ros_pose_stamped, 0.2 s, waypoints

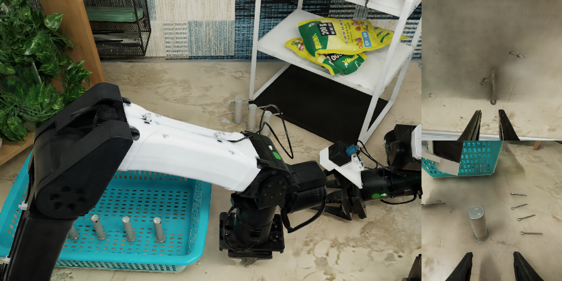R 260 -183 38, 13 89 -43, 99 -15 0, 50. L 127 -44 33, 2 5 -100, -1 -100 -5, 23. Camera -244 0 713, 69 2 -72, 2 -100 -2
right_pose: {position: {x: 0.2603, y: -0.1834, z: 0.0384}, orientation: {x: -0.641, y: -0.552, z: -0.403, w: 0.350}}
right_gripper: {position: 0.0497}
left_pose: {position: {x: 0.1273, y: -0.0443, z: 0.0328}, orientation: {x: -1.000, y: 0.005, z: -0.010, w: 0.027}}
left_gripper: {position: 0.0229}

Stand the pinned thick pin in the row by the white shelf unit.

right_pose: {position: {x: 0.2469, y: -0.1754, z: 0.0418}, orientation: {x: -0.612, y: -0.551, z: -0.420, w: 0.381}}
right_gripper: {position: 0.0505}
left_pose: {position: {x: 0.1239, y: -0.0502, z: 0.0373}, orientation: {x: -1.000, y: 0.001, z: 0.000, w: 0.001}}
left_gripper: {position: 0.0216}
